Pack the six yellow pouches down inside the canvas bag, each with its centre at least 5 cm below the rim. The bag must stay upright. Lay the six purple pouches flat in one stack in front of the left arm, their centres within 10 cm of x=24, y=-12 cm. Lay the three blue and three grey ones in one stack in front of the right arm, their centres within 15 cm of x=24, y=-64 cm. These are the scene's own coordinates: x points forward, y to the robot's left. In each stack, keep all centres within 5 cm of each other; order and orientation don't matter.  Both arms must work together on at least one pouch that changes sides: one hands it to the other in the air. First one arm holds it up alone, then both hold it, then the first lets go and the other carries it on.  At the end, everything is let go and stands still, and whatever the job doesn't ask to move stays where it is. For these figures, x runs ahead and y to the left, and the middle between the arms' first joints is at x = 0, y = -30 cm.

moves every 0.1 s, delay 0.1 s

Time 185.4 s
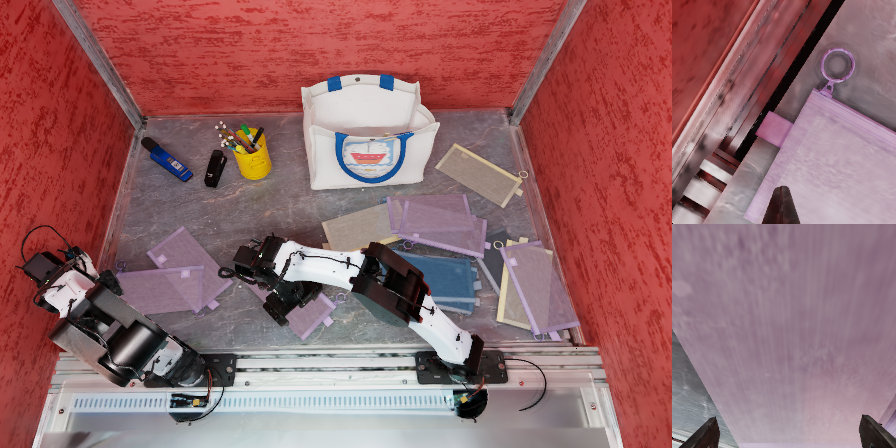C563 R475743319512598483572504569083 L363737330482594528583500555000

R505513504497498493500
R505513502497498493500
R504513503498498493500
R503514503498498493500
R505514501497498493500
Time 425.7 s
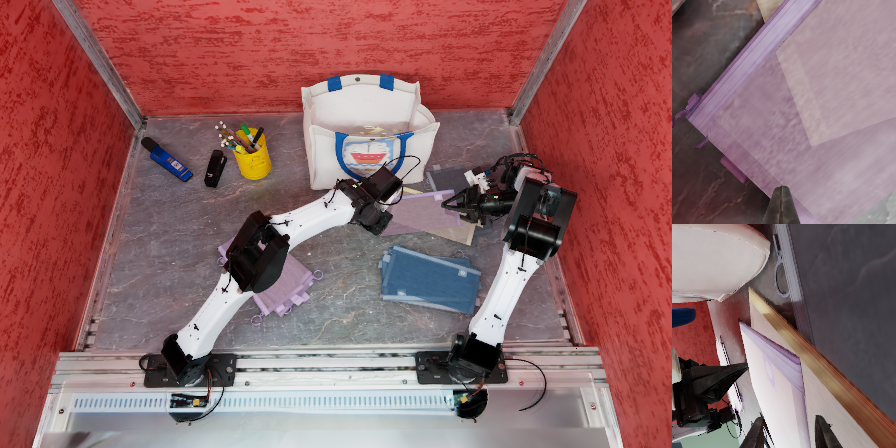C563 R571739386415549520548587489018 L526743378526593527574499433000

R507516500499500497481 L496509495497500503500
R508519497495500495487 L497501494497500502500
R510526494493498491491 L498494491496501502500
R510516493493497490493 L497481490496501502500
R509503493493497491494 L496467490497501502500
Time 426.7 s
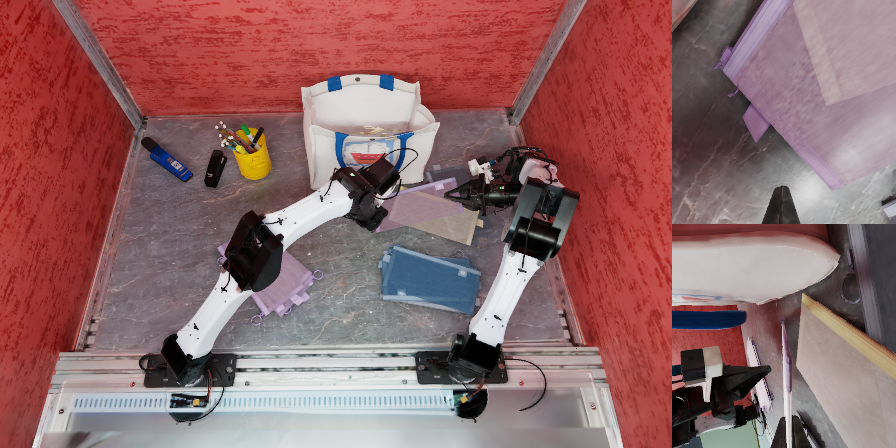C563 R569725387411539522538592490002 L520737376517596521575502434000

R498477496500497499498 L512466504505501493500
R498479498501497499498 L513468505506501492500
R498481498502498499498 L514468506506501492500
R499481499502498499498 L513469507506501492500
R499482499502498499498 L511471507506501492500
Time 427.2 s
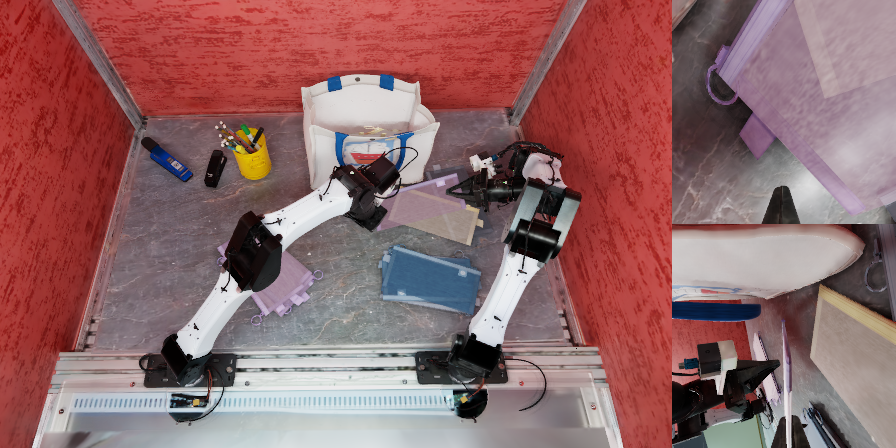C563 R568720387410539520537592488002 L521734376518596522575501434000

R499481500503498499498 L507479504504501495500
R499483500503498499498 L504487502503501497500
R499485500503499499498 L502496501
R499487500503499499498 L501502501
R499488500503499498498 L500503500
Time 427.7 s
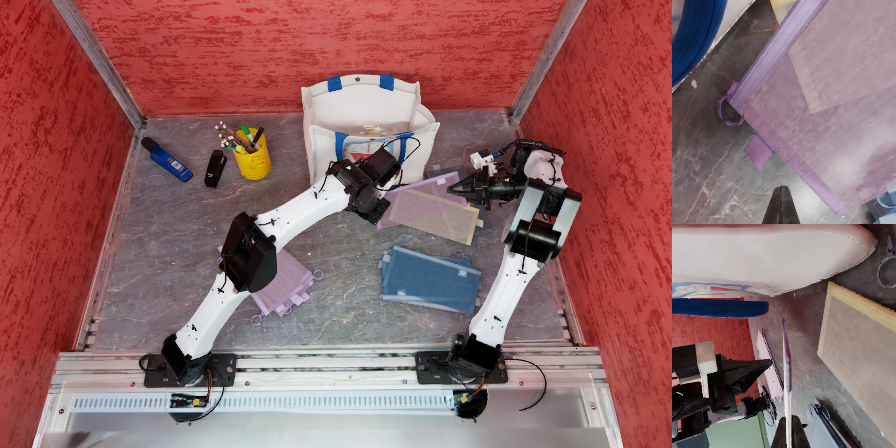C563 R568717386410538520537592489002 L522728378523594526575500433000

R499489500503499499498 L500503500
R499490500503499499498 L499503500
R499491500 L499503500
R499492501 L499503500
R500494501 L499503500
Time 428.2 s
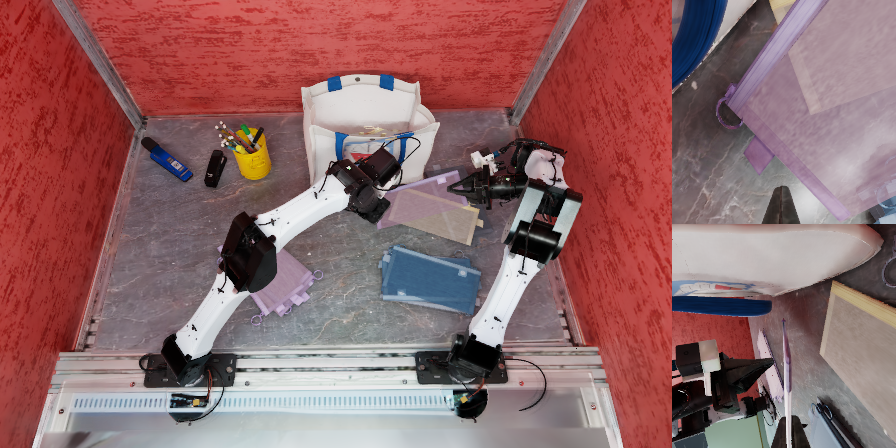C563 R568716386410538520537592490002 L522728378523594526575500433000

R500496501 L499503500
L499503499
L499503499
L499503499
L499503499
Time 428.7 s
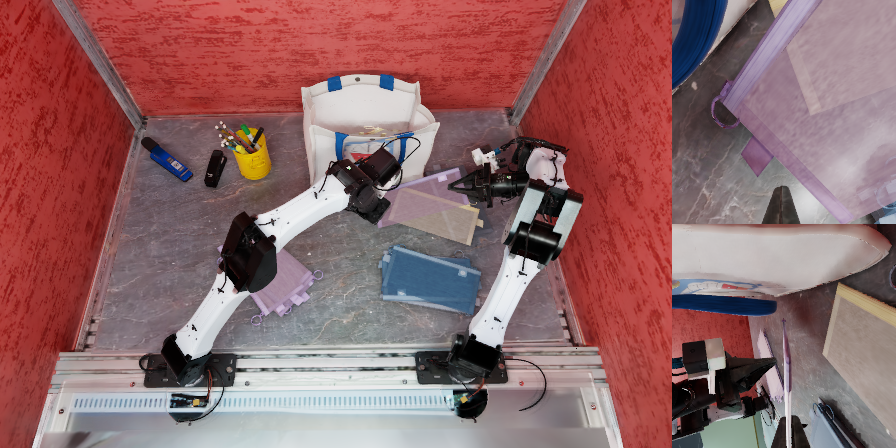C563 R568714387410538520538592492002 L522728378523594526575500433000

L497495494503503501500
L495486490507506502500
L490472484513509503514
L489455483520512502508
L487448483524513502512
L485449486526513502505
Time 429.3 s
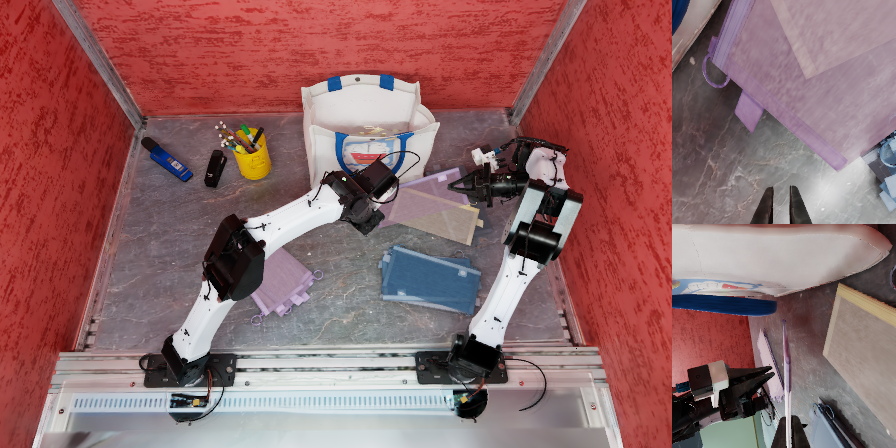C563 R568714387410538520538592492002 L516723369521592533566512425010

R490494493497503500498 L483457487526513502514
R480488486494506500498 L480465486525513504510
R470482479492509500498 L482470488522511504514
R468479480492512500498 L486470491521510503509
R471482484492514501498 L489472493520509502500
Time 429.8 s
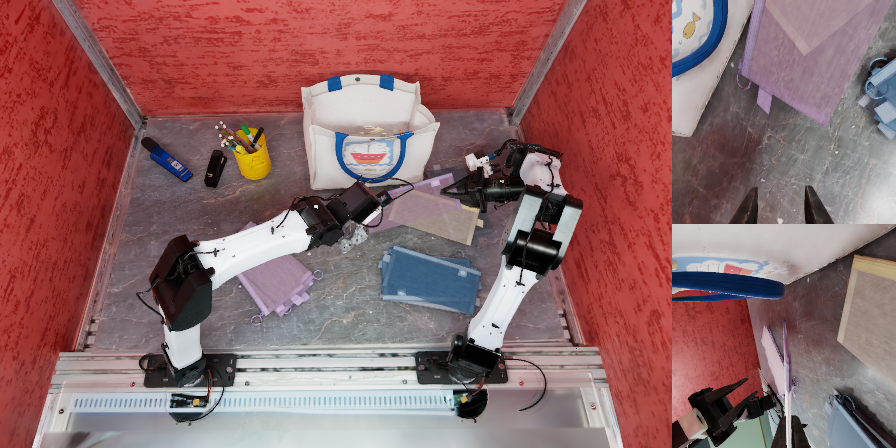C563 R559709378411541521538591484002 L507711360524583551551534421032

R473486487491515502498 L487475491519508502509
R473488489490515503498 L486475489518508502509
R472489490490515503498 L486475489517508502505
R472488490490515503498 L486474489517508502509
R473488490490516502498 L486475489517508502509
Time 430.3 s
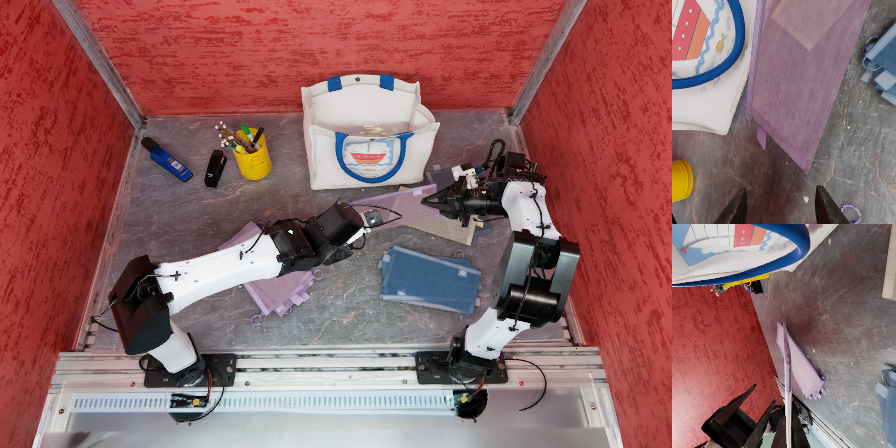C563 R545701368414543528534589469002 L500704353529573562539551423045

R475489491490516501498 L486477488517508502505
R475490491490517501498 L486477487517507502500
R475490492490517501498 L485477487517507502500
R475490492489518500498 L485477488517507502500
R475489493489519500498 L481475486519508503500
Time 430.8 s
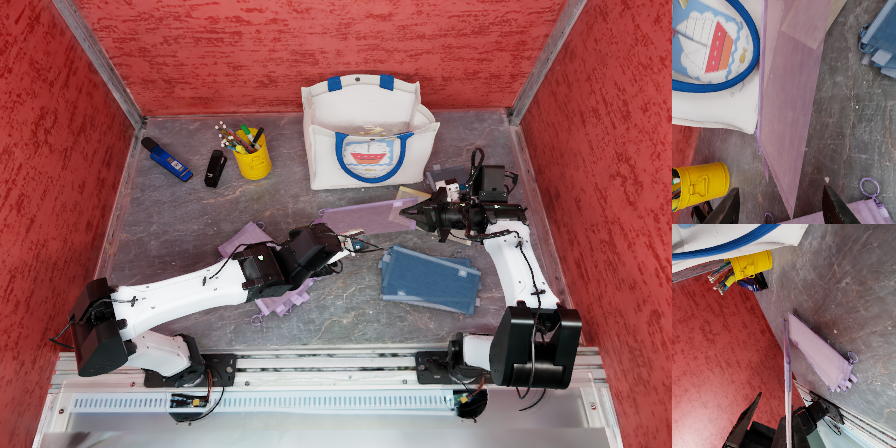C563 R531694357417546533529584455002 L493698345534562570527565429049

R475489494489520500498 L478473484520510504500
R486495501492518501498 L485477489516507503500
R493498507494516501498 L493483497511503501500
R496501510495515500498 L501491503506500500500
R498502512497512500498 L505502510503499501500
